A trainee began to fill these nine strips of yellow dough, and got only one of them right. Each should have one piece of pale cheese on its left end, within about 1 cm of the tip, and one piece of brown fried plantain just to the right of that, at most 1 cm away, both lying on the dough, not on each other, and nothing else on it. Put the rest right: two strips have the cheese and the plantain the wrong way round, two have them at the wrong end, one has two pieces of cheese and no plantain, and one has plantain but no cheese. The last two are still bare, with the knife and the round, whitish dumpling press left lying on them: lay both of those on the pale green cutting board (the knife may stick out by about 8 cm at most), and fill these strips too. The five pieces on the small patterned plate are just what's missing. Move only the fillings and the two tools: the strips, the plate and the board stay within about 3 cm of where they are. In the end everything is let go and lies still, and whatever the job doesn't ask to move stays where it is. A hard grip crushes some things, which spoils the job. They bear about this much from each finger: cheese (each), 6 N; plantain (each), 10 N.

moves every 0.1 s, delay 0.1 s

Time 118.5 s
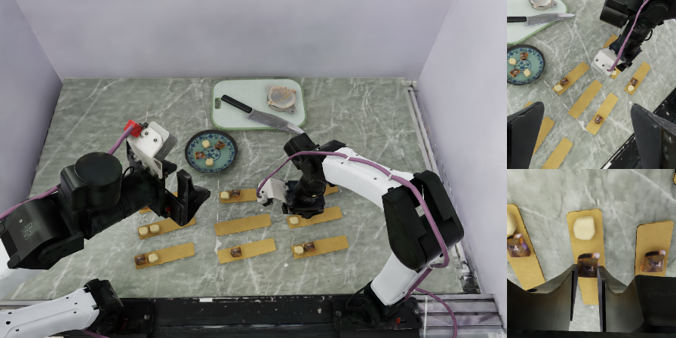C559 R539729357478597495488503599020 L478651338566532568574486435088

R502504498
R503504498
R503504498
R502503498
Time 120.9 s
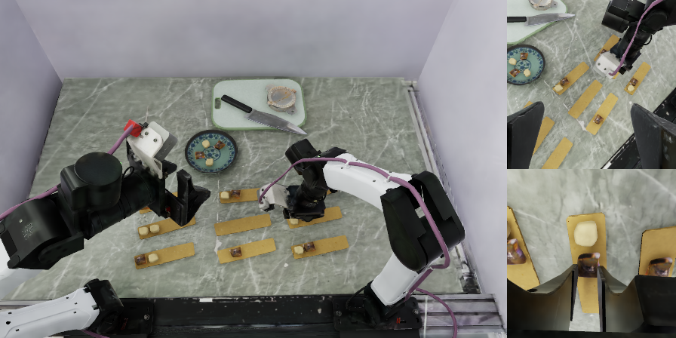C559 R540732356477597496486500599020 L478651338566532568574486435088

R499507499
R499507499
R499507498
R499506498
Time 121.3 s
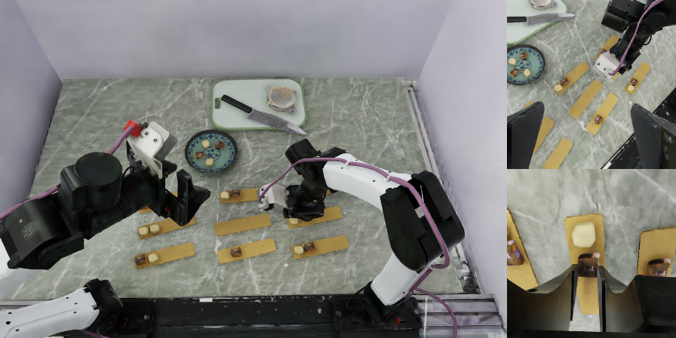C559 R540733357477597496486501599020 L478651338566532568574486435088

R499504499
hold
hold
hold
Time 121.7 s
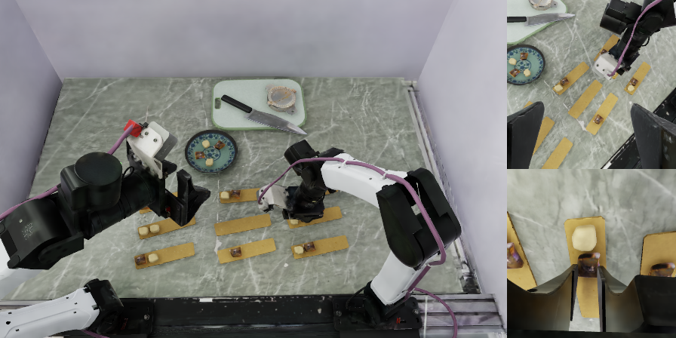C559 R540734356478597495486502599020 L478651338566532568574486435088

hold
hold
R500499500500500500520 L500511511497497502500
R500499500500500500520 L499522521495494503500
R500499500500500500515 L500532530492492505500
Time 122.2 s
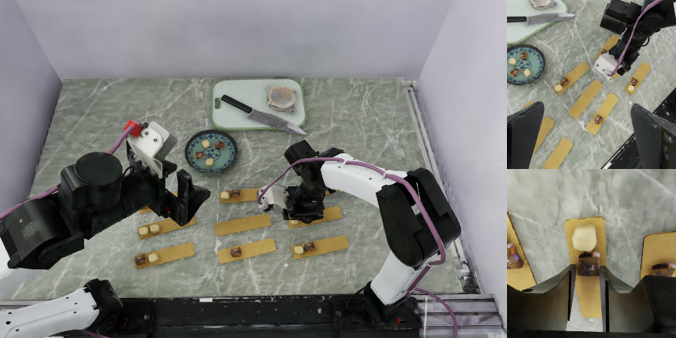C559 R540734356478597495486502599032 L478651339565533569575486436088

L501539535491491506460
L504538534491492505460
L504536533491493503460
R500495500 L503534533492492502486
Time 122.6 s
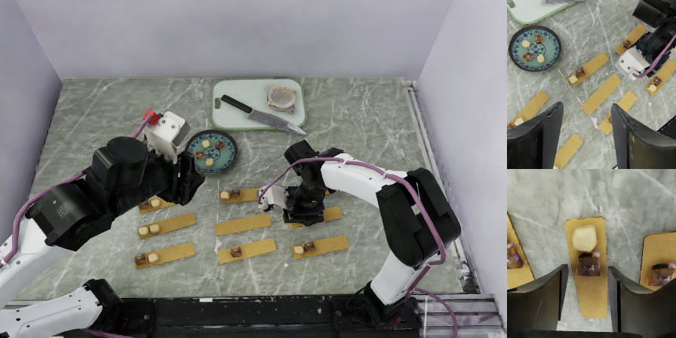C559 R540734356478597495486502599040 L477663350554545571583488446047

R500490500 L502533533492492502490
R500486500 L502531533493492502500
R499476501501501501500 L502532534493492502500
R499467502501502501500 L502534534492491502500
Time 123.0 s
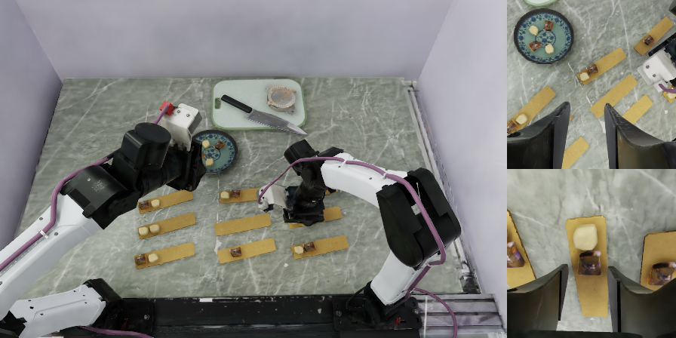C559 R540734356478597494486503599040 L477674360544555571588488454036

R499461502502504502500 L501534533492491503500
R501453501502508502500 L500534534493490503500
R504449498501513503500 L499532535493490503500
R506445496500516503500 L499528537494489503500
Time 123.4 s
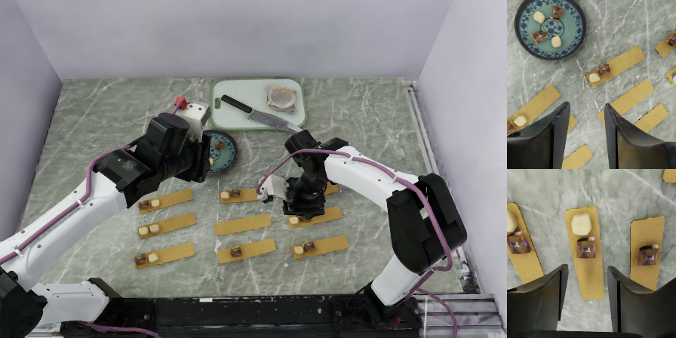C559 R539724358477597497490501599040 L478687369536565568592488463036

R518450493500518503500 L498525538495488503500
R528456490500520503500 L499520540496488502500
R537462486499520503500 L498518541497488502500
R541472485499519503500 L497520541497488503500
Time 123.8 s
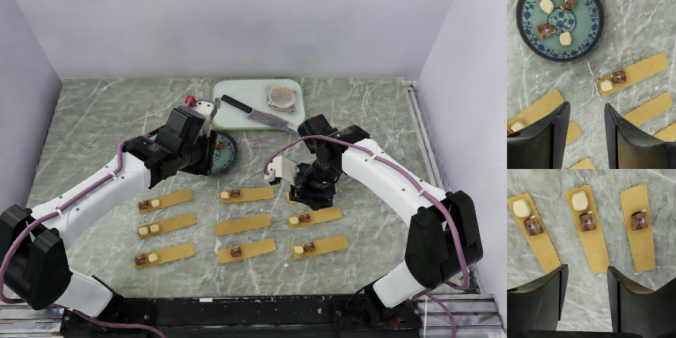C559 R544711357474596503507499600040 L478700379526573563596491472036

R543482485500518503500 L497522540497487504500
R545490485500517503500 L497525538496487504500
R532497485499512502500 L497514528498490502500
R531499485498511503500 L495516526498490503500
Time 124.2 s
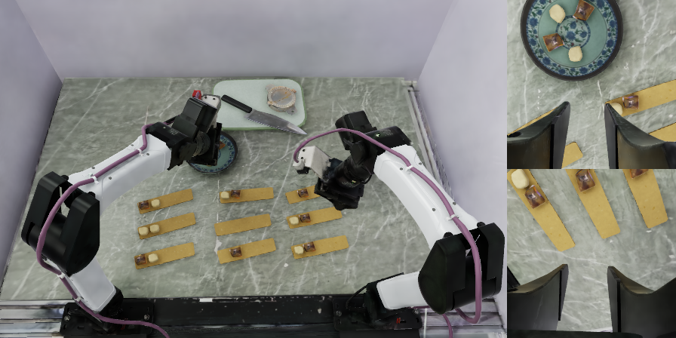C559 R558705354472596510528499596040 L478710389516579560598494482036

R532500486499510503500 L494519525497490503500
R540501484500513504500 L495525530496488504500
R532499488501509502500 L494522522496490504500
R529499488501507502500 L492521516496491504500
